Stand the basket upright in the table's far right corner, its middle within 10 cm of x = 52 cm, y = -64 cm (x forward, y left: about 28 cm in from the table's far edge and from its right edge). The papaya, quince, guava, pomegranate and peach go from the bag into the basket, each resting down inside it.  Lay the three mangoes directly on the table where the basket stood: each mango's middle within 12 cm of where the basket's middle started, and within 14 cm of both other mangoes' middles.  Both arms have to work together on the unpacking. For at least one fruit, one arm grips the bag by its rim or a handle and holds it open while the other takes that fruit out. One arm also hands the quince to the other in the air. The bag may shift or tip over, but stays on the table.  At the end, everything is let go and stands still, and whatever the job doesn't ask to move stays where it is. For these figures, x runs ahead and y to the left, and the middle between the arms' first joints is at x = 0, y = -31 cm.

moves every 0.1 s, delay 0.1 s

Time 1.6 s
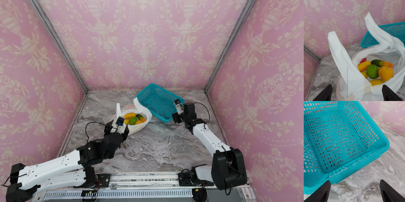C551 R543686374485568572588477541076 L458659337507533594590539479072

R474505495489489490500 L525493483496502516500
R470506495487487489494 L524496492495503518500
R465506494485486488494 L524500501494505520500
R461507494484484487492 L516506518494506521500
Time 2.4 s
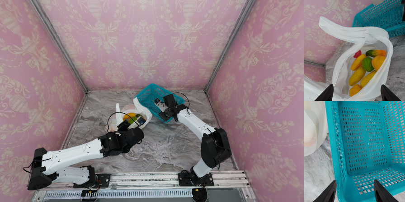C551 R518690374481586548567476570057 L470664344502549587566565462069

R487515491490492491500 L513501528497511510500
R492509493493494493500 L512497519499509506500
R496504494496496495500 L511495516499507504500
R500501496497498497500 L509495515500506503500
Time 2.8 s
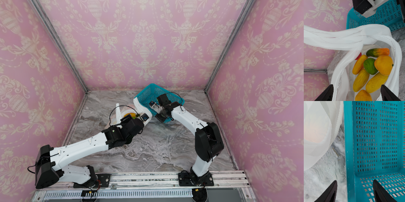C551 R515694372483590540561478576057 L472667350505554584555569453069

R501501498498499497500 L507495516500504503500
L506495515500504502500
L506495513500503502500
L505494513501503501500
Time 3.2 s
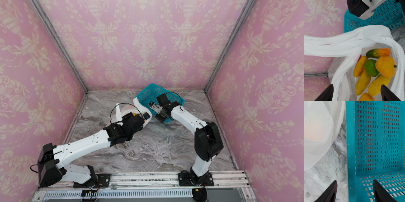C551 R515694372485591539560477577057 L472668354505556583550570450069

R500501498 L505494513501503501500
L505494513501502501500
L505494510
L505493508
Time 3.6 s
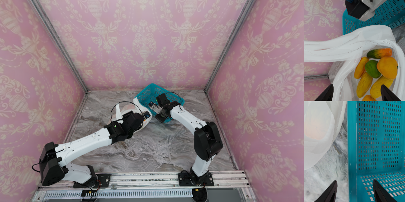C551 R515694371485591538559477577057 L473669356505557582548571448069

L504492506
L503492505
L503491505
L503492505
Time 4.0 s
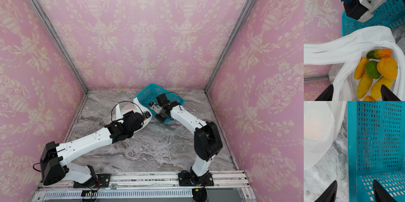C551 R515694371485591538559477577057 L473669357506557582547571448069

L502493505
L501496503
L500498502
hold
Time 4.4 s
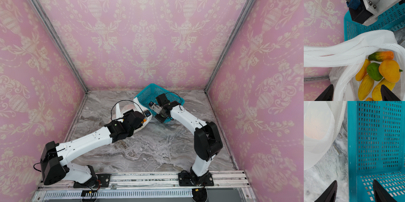C551 R515694371485591538559477577057 L474667358506555583548571449069

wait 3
R497512508 L495507510
R494524515 L490514520
R492535520 L486522528
R492538521 L485530528
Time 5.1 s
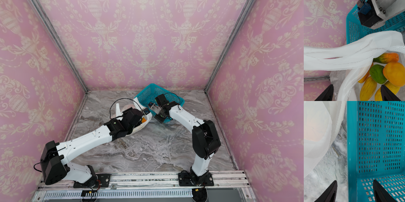C551 R513700374486592536559478578057 L470668364505554584551571451069

R496523516 L488531526
R499511509503500502500 L490529524499502501500
R501502504 L496519515
R502502501 L501512505
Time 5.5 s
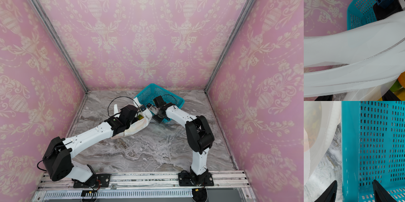C551 R511706378485591538559477578057 L465676373503555583551571451069

R503502499500500501460 L503508498499503500460
R504502498499500500460 L502508496499502501460
R504502497499500500463 L500509496498502501460
R503500498500500500483 L499510496498501501469
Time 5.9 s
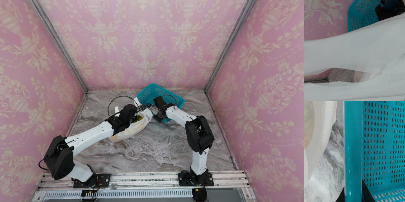C551 R511706378485591539558476578013 L466676373505554584549571450027

R503500498499501501488 L500508496498500500474
R502500497499501501489 L500505498499500499475
R501500497498501501489 L501499500501500498478
R501500497 L501498500501499498478
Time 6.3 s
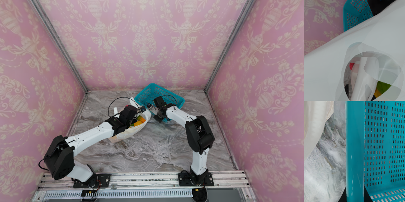C551 R512706379486591540558475578012 L466678372505557582548571448022

R501500497 L501497500501499498478
R508488497498509501490 L496491505496505496490
R514476497499517501490 L491485509490510494490
R525472498499524501490 L487478511485516493490
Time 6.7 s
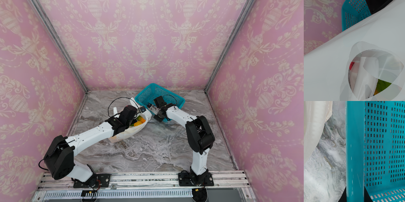C551 R513705378486591539561477575012 L465680373509560579548567444022

R535471500501528499490 L487470511484519492490
R544478503502530497490 L490472506482522490490
R550482507504530496490 L493479501480523489490
R551485510506529495490 L491490497477519487490
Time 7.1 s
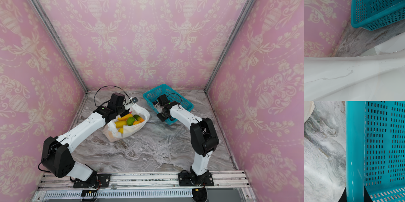C551 R523701375495593536580482558012 L456668381524567571550554432022

R551488512507528495490 L489502493474515486490
R550489515507528494490 L486510487474507485490
R549490517507527494490 L484512483475501484490
R535489515507519494490 L491513480480500489490
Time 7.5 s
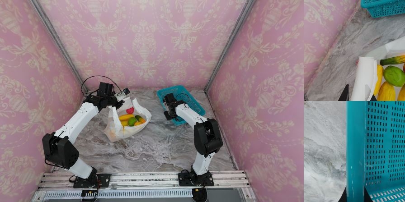C551 R538701377506594535592481534012 L450665384538572558554533423021

R531492516507517494490 L491512481482497489490
R528494516507515493490 L491509483485495490490
R528496518507514493490 L489507486487493490490
R526497517506512493490 L491506487489494492490
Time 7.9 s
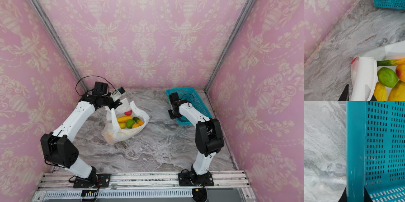C551 R546701377511593534596481519012 L446667382540575552562519424021

R521501517506509492490 L497505487492497494490
R515503516506507492490 L501503486494500495490
R512505516506505493490 L501502487495501496490
R513506515505505493490 L501499488496502497490
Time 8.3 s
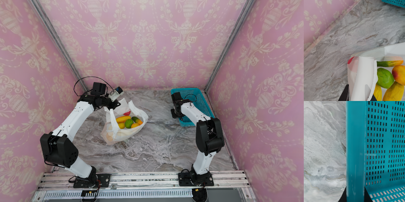C551 R549703379515593534597480512012 L445669382541576551567513427021

R513507514505505493490 L500497489497502498490
R512507512504504493490 L500497489498502498490
R510508510503503493490 L500496490498502498490
R508510510503502494490 L500497492
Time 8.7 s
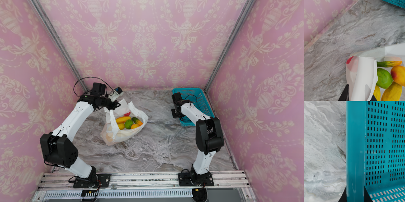C551 R551704380517592535597479509012 L444669380542576549567511426021

R506509510503502494490 L501498495
R505507510503502495490 L502500498
R503505510503501496490
R503504509503501497490
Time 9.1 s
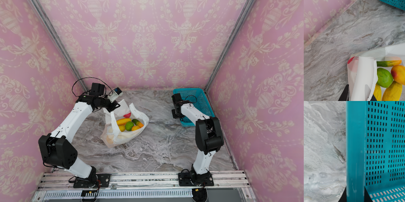C551 R552705380519592535597477508012 L444669379543576548566509426021

R502504509503501497490
R502504510503501497490
R501503509502501497490
R500501508
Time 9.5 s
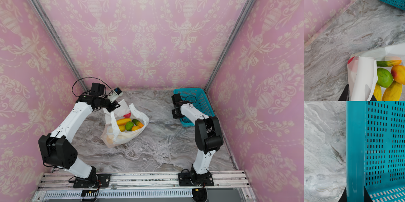C551 R553707381522591535596474507012 L444669379543576548566509426021

R498498506
R498499505
R498499505
R499499503
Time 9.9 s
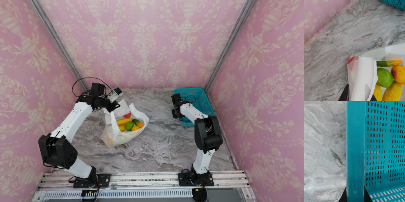C551 R553707381522591536596474506012 L444669379543576548566509425021

R500499502
hold
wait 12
R500499500500499500535 L488492500500493496505
R500499500500499500535 L476484500499487491500
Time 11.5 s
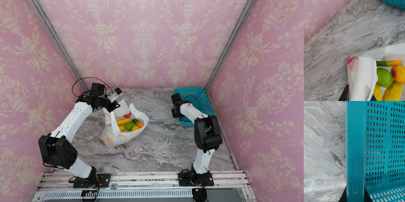C551 R553706382522590536596474506020 L444669379543576548566509426021

R499485495500496502526 L470481500498485488500
R497471489499492504500 L470481499498487486500
R495458485500488505500 L477484498497490485500
R495456486501489506500 L488488497497494487500
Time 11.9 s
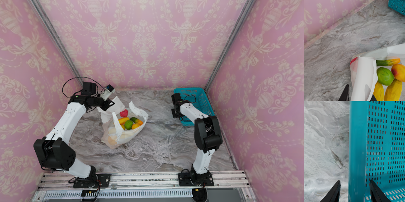C551 R552703382520591537596475511046 L433664380543573554577502437021

R487455484501488507500 L488489498497497488500
R479461480499487508500 L485489500497498488500
R472464476497485508500 L479489502497498487500
R475469477497487507500 L484495501496499489500
